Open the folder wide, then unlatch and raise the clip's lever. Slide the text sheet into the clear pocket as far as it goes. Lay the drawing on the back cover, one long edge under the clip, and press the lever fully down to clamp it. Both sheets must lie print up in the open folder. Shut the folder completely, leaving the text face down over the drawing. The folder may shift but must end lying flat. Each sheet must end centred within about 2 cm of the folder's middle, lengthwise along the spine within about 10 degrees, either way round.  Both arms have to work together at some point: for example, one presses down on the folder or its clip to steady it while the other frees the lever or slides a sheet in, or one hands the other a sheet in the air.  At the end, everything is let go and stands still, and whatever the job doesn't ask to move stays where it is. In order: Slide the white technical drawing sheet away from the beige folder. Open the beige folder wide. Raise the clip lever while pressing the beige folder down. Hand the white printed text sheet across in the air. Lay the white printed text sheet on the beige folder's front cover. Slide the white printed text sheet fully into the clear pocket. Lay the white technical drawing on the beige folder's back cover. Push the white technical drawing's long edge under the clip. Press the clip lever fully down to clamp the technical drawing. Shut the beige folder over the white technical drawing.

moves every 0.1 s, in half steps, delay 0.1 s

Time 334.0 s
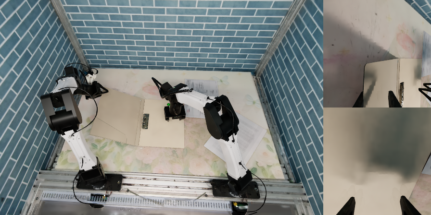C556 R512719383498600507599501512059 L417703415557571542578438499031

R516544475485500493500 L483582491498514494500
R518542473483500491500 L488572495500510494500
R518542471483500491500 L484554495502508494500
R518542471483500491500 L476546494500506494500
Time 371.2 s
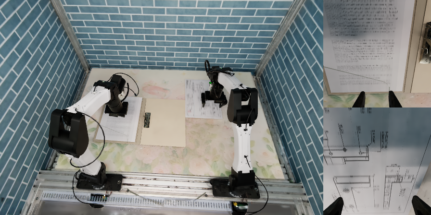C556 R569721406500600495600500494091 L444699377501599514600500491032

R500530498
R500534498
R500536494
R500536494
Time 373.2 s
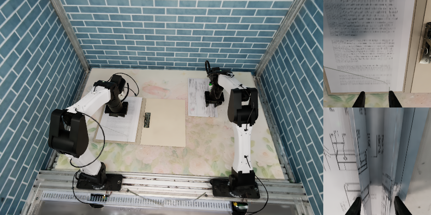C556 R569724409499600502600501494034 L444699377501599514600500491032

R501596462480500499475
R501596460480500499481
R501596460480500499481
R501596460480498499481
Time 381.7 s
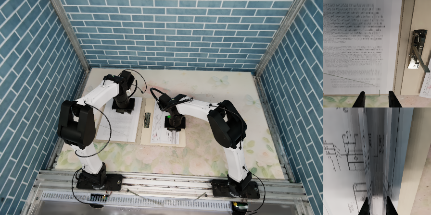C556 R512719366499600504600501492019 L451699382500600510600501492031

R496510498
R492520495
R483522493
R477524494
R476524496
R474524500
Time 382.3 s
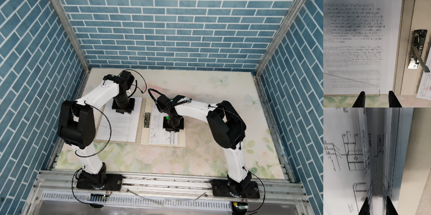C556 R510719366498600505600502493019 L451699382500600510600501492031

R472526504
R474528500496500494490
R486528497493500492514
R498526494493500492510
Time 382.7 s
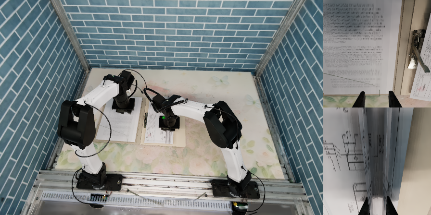C556 R504718367496600506600504493019 L451699382500600510600501492031

R508526493493502492536
R510524493493502492526
R508524495493502492540
R508522495496500494529
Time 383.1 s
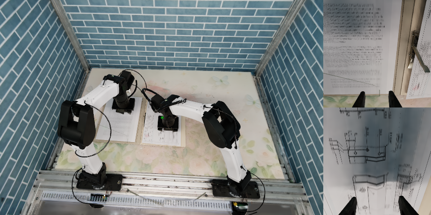C556 R504718366497600506600503493062 L451699382500600510600501492031

R512496499496500494514
R518470501496500494500
R543470515496494494476 L518506501496500500500
R568480525496488494476 L536510501490500501500
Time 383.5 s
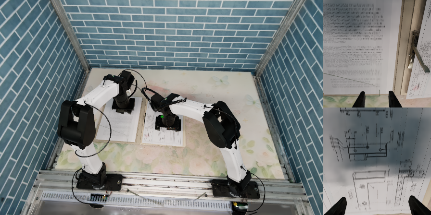C556 R504716366498600505600502493077 L451699382500600510600501492031

R572494525496486494488 L540508501490500499500
R580506526494482494476 L546504503490498499500
R580514521492478495476 L548500501488496497500
R571516517494478494488 L546500501488496497500
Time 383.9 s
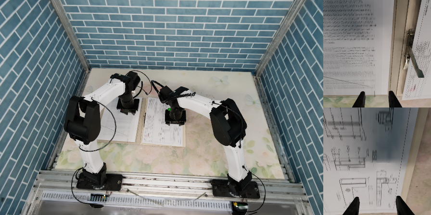C556 R514713372499600504600502496042 L456701382498600504600502490031

R569514517494478496476 L548504497488496497500
R561512516496480496477 L541502491488496497500
R557512514496480498488 L539500491488496497500
R549512513496482498500 L536500494490496497500
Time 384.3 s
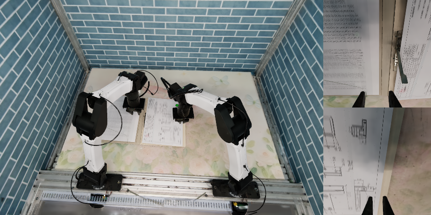C556 R524714376500600502600500503013 L463703383498600499600502490031

R536510505496486498500 L526498492492496497500
R522516502496488498487 L526498492490498497500
R514524497496492498487 L526498492490498497500
R512528495496494498500 L528498494490498497500
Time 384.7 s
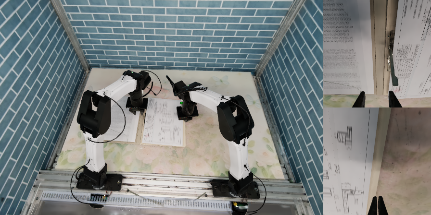C556 R528714378500600502600500508001 L466704383497600496600502491031

R514532495 L527500490490498497500
R514534497 L525498488492498497500
R514536499 L527498490492498497500
R514536499 L523498490492498497500
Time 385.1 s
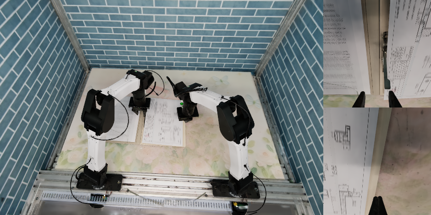C556 R529716378500600502600500510000 L469705383497600493600502490031

R512534497 L520498493494498496500
R512532495494496498500 L511496491494496498500
R510530493494496498500 L509494491494496498500
R511530491494498498500 L509494491
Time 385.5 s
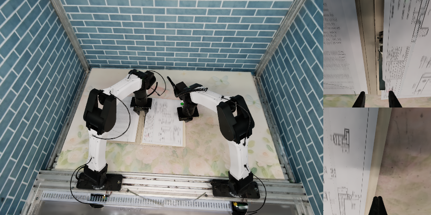C556 R529716379499600503600501510000 L470705383497600491600502491031

R511530491494498496500 L509496491
R511528491494498496500 L507496491
R508522495494498498500 L506498496
R506520496 L502498498
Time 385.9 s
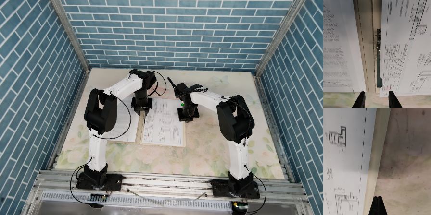C556 R530718379499600502599500511000 L471704383498599490600501492031

R504516496
R502508496
hold
hold
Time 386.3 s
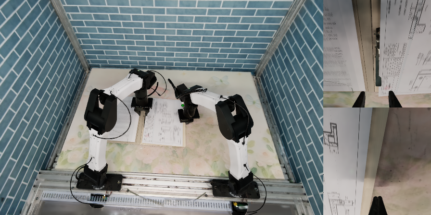C556 R530720378500600500599500511000 L472704382498599489600501492031

hold
R478492508500504500514
R457484515500508500509
R435486523502516500529
R429488521502522500521
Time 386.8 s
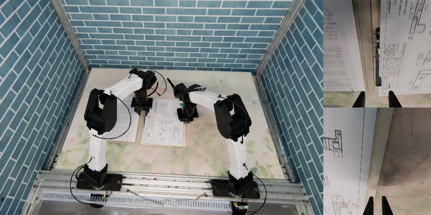C556 R526720381500600501600500509019 L472704382498599489600501492031

R443492510500522498512
R456498505498522496518
R466498504498522496518
R468498506498520498510
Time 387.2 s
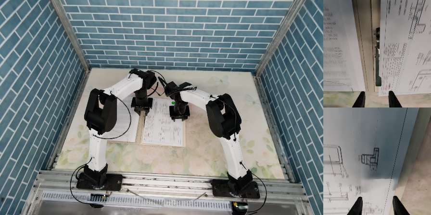C556 R518720383500600501600500502044 L472704382498599489600501492031

R472498504500516498500
R480496503500514498500
R486498499500510498500
R490502501500506500500
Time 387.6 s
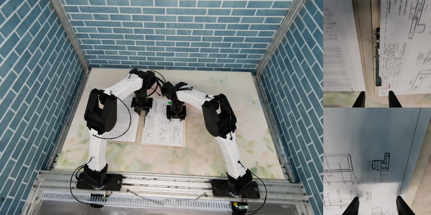C556 R515721384500600500600500495049 L472704382498599489600501492031

R492508499
R492512501
R492512501
R494510498
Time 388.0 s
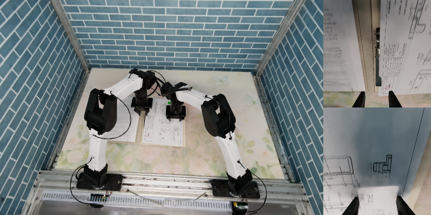C556 R514722384500600500600500494049 L472704382498599489600501492031

R496506496
R496506496
R498506496
R498506496
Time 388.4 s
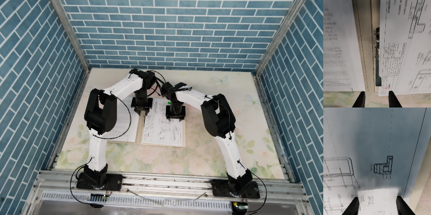C556 R514723384500600500600500494049 L472704382498599489600501492031

R498506496
R498506496
R500506496
R502506496
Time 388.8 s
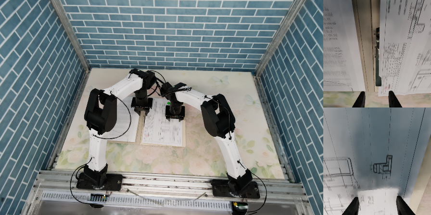C556 R514723384499600501600501493049 L472704382498599489600501492031

R502506496
R502504496
R502504496
R502504496
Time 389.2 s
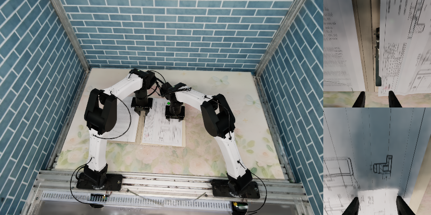C556 R514723384499600501600501493049 L472704382498599489600501492031

R502506496
R502506496
R502506496
R502506496
R510506495
R518506495
R524504494
R532502494
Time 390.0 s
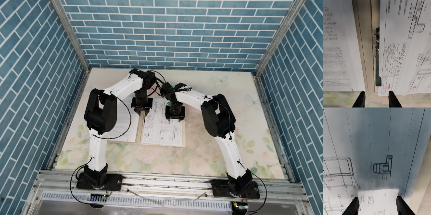C556 R514723384499600501600501493049 L472704382498599489600501492031

R533500492
R537500489496498494500
R539498489496498494500
R539496489496498494500
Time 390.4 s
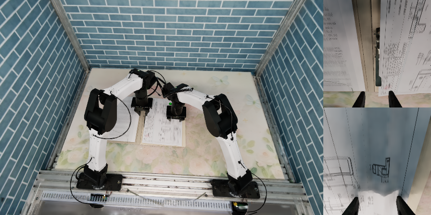C556 R515723384497600502600503493049 L472704382498599489600501492031

R539496489496498494500
R537494491496498494500
R532492492498498494500
R530492494496498494500
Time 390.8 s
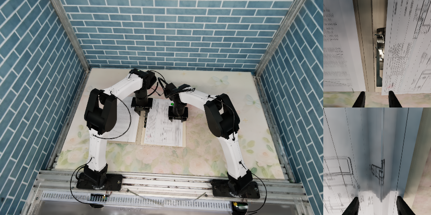C556 R517723383498600502600502493049 L472704382498599489600501492031

R526492494498498494500
R526492496498498494500
R500500500500500500500
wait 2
R506500504
R506500504
R506500504
R506500504
R506500504
R506500504
R506500504
R506500504
R506500504
R506500504500502500460
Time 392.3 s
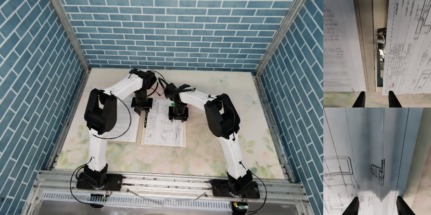C556 R517723383498600502600502493049 L472704382498599489600501492031

R506502504500502500460
R506502504500502500469
R504502504500500500490
R506502502
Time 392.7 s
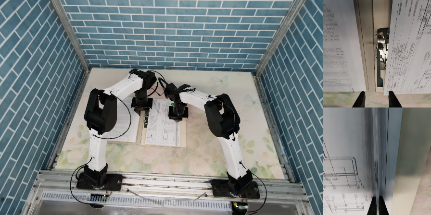C556 R517723384498600502600503493003 L472704382498599489600501492031

R506502502
R506502502
R506502502
R506502502
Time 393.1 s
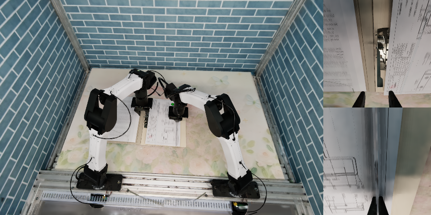C556 R517723384498600502600503493002 L472704382498599489600501492031

R506502502
R506498502
R506492502
R514492501
R520492501
R524492500
R526492498
R530492498
R534492500
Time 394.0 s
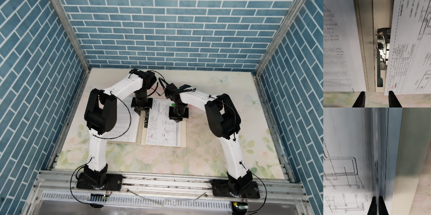C556 R518723383497600502600503493002 L472704382498599489600501492031

R532492500
R526492500
R522492500
R520492501
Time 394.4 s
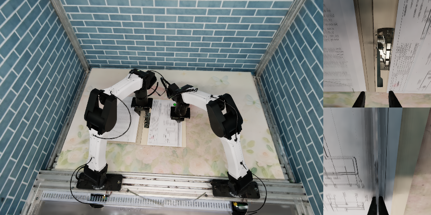C556 R520723383497600502600503493002 L472704382498599489600501492031

R520492501
R520492501
R520492501
R520492501
R520492501
R520488501
R520482501
R520482501
R520482501
R520482501
R520484501
R520484501
R520484501
R520484501
R520484501
R520472503500500494498
R520460505499498490498
R523460508499498490498
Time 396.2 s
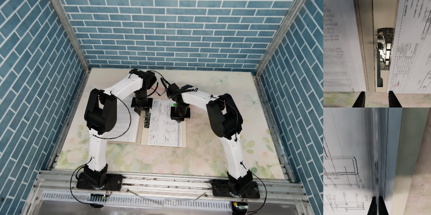C556 R520723383498600501600502493002 L472704382498599489600501492031

R519464515502498494498
R517478517
R517490515
R513490517
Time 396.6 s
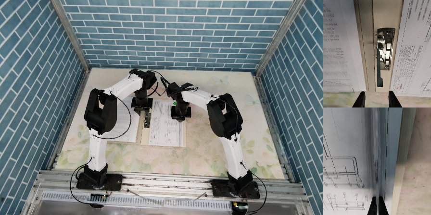C556 R521721382500600499600500493002 L472704382498599489600501492031

R511494517
R511498517
R511498517506498500498
R511494515
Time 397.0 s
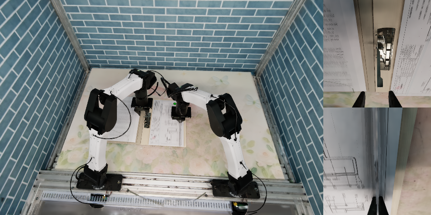C556 R522722382501600500600499493002 L472704382498599489600501492031

R513492513
R513490511
R513490511
R511490509
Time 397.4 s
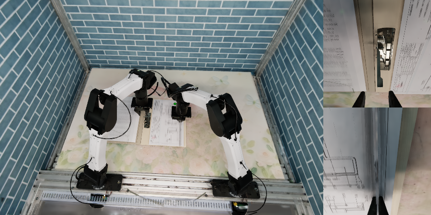C556 R522723383500600501600500493002 L472704382498599489600501492031

R506490506
R502490504
R500492504
R498492504
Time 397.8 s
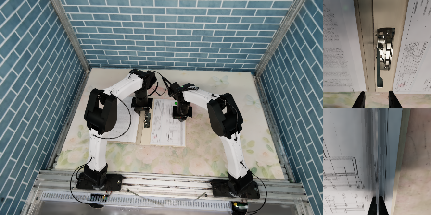C556 R523723384501600501600499494002 L472704382498599489600501492031

R498492504
R498492504
R498492504
R496492504
R496492504
R496492504
R498494502
